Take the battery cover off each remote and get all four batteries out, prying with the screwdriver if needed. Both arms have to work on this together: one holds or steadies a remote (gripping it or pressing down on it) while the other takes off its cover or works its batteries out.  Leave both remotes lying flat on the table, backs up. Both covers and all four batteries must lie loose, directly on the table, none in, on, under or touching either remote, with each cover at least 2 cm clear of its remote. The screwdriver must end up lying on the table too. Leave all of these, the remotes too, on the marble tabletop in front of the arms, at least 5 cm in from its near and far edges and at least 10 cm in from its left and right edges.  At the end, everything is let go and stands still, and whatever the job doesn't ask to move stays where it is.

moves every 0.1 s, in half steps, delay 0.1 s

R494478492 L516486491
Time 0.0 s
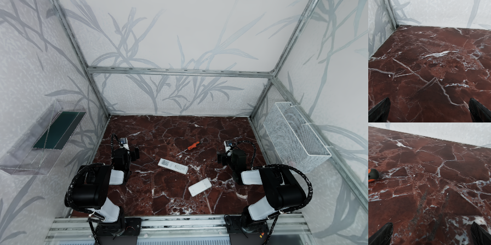C549 R576704377492549587598489516093 L425700376481541589598502520093

R491458484 L532472483
R471438449500484500477 L570464460500504500500
R451432416498466501477 L596464444499506503500
R439462393488442498487 L614486425493514503481
R432498381481422495500 L614504419487520505481
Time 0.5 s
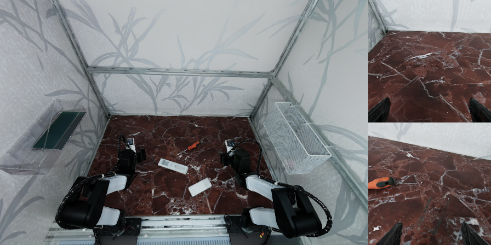C549 R572691370485544588597488523070 L440693371489539592599502511089

R430530382473408492500 L610516414481528508490
R431542379471402492500 L610520416480534510500
R425538380474396495500 L613522417481540512500
R422522383478392500500 L615526416481544512500
R422504389486390503500 L617526417481548512500
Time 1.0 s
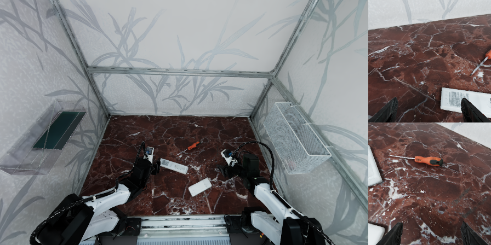C549 R562694351448556564573490568070 L468693355515545588598504481074

R427502390487390505500 L622520422483550511500
R435508388488394507500 L628512428485554511500
R441512388486398508500 L638506431483558507500
R452514399487416510500 L644510428483562507500
R458514409489430511500 L646514423483568507500
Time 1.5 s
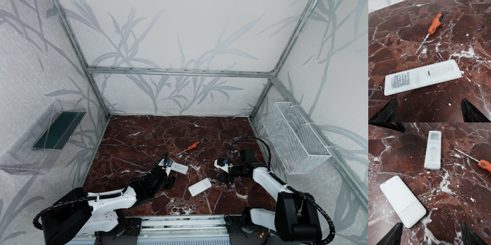C549 R552698337424562518520497598070 L494698339542557571584506446074

R472504432492454512500 L642518425485568506500
R483494453492472512500 L638518426485568506500
R488484470494486511500 L615516438489560505500
R488482477491492510500 L595516448492550501500
R489484479489496509500 L558508468496532500500
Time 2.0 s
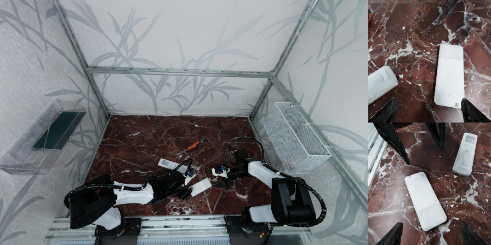C549 R549701330421562499496496600070 L518705326561567543556501417074

R489484479489496509500 L536498481499520498500
R491488482488498507500 L526482494504512494500
R494492485490498506500 L523478499506508493500
R498496490493500503500 L522478502506506493500
R500500494 L522478502506506493500
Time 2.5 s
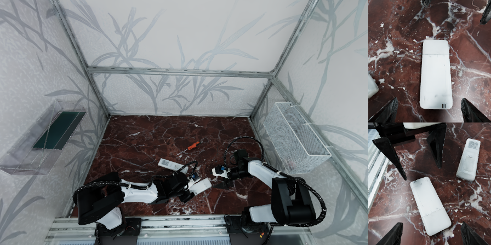C549 R548699328419558496494499600070 L522708322563569535548500412074

L519480503504504494500
L512488504
L505496502
hold
hold
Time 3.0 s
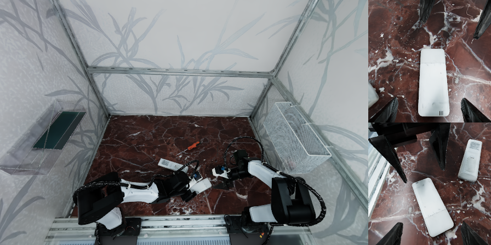C549 R548699328419558495494500600070 L524705323566567535546501411074

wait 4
L509520501
L518538501
L522552502
L523552504
L520534507501498493500
L518522508503498492500
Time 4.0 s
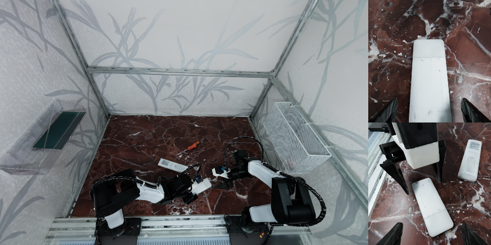C549 R548699328419558495494500600070 L527715322564569533545501411074

L511512506503498492500
L508510503502498495500
L503506501
L498504501
L496502500
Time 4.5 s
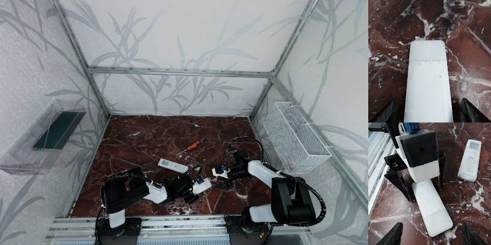C549 R548699328419558495494500600070 L529718323566567534545500411074

L496504500
L493504499
L493504499
L493506499
L493506499
L493506499
L493506499
L493506499
L494506500
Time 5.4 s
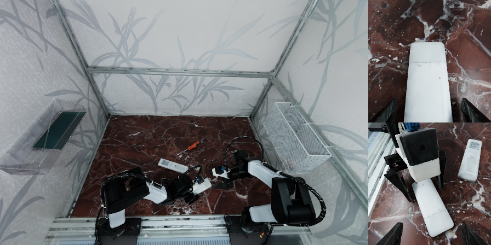C549 R548699328419558495494500600070 L529718323567566534545500411074

L496504500
hold
hold
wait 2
L500500500499500498492
L500500500499500498492
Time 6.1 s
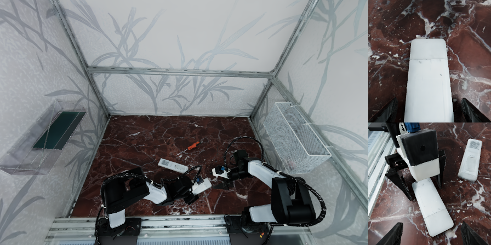C549 R548699328419558495494500600070 L529718323566567534546500411073

L500500500500500500484
L503498501500500500484
L501498502500500500484
L501500502500500500484
L503500501500500500484
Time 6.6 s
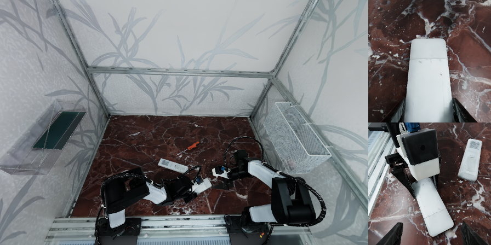C549 R548699328419558495494500600070 L528718323566567534546500411053

L503498501500500500492
L503498501500500500492
L491490504500510500492
L481480506500520500490
L467480505500540500490
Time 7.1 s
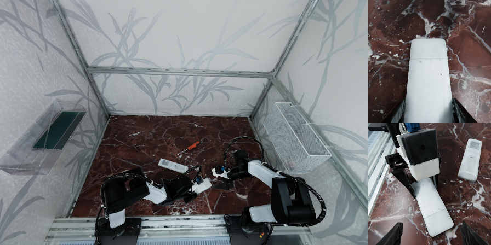C549 R548699328419558495494500600070 L528718323567567533545500411052

L455480501500556500490
L462486492501562497490
L472490479501562497490
L483494468500556496490
L487494469500548496490
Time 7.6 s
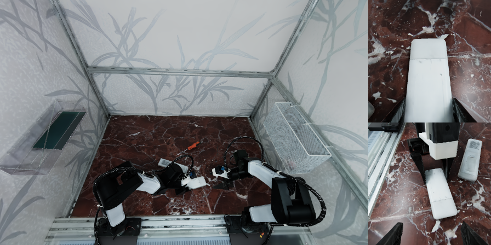C549 R548699328419558495494500600070 L520718328571568518525499403052

R482508499 L493496473500534496490
R466518497 L495500478498524496490
R451530496 L499500483498518496490
R448536504 L498500486497514497490
R457534516504506500500 L488514481493508505490
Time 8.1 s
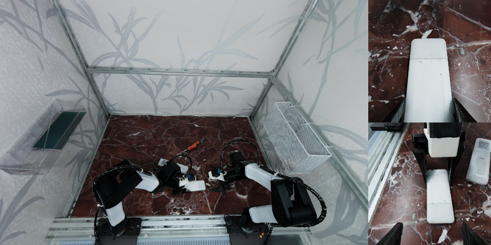C549 R543702324419558492492503600070 L519718326574567508510500401052

R466530523507506501500 L479526476489506511490
R478526524505506502500 L469540472485504517490
R485522521504504500500 L460552467483502522490
R490514517504504500500 L460552467483502522490
R493508514 L460550467483502522490
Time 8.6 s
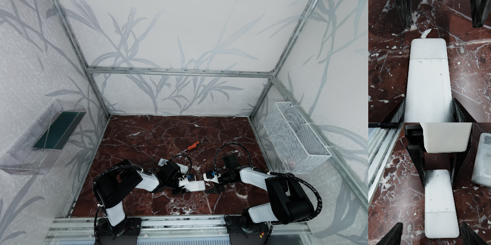C549 R538708325419559493494503600070 L518718326574567507510500400052

R496504510 L460550467483502522490
R495502509 L460550467483502522490
R496504506 L460550467483502522490
R496504506 L460550467483502522490
R497504503 L460550467482502520490
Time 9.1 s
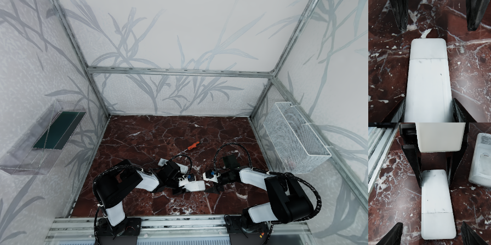C549 R538708326419559495495502600070 L518718326574567507510500400052

L464548469484502519490
L464546469484502519490
L464546469484502519490
L464546469484502519490
L464546469484502519490
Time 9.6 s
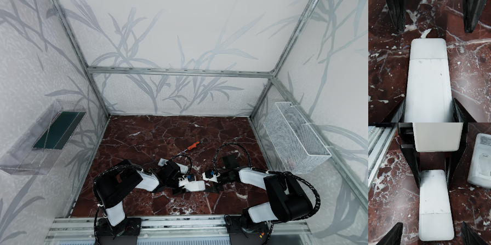C549 R537709326419559495495501600070 L518718326574567507509500400052

R494510502500496500500 L464546469484502519490
R490520506 L464546469484502519490
R487524510500494500500 L464546469484502519490
R488518513505494502500 L464546469484502519490
R490512517508496503500 L464546469484502519490
R490506519508496503500 L464546469484502519490
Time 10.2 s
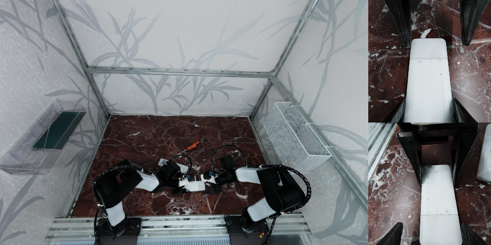C549 R536714325420559491492505600070 L518718326574567507509500400052

R492504516508498503500 L464546469484502519490
R493504514508498503500 L464546469484502519490
R493506514508498503500 L464546469484502519490
R496506510507498501500 L464546469484502519490
R497502508 L464546469484502519490
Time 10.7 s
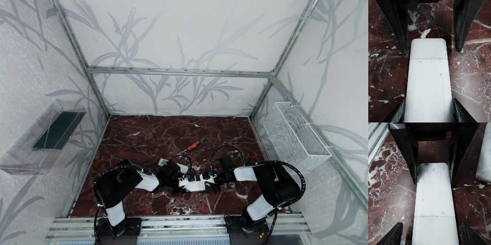C549 R535716327420559492492503600070 L518718326574567507509500400052

R498498505 L464546469484502519490
R498498505 L464546469484502519490
R499498503 L464546469484502519490
L464546469484502519490
L464546469484502519490
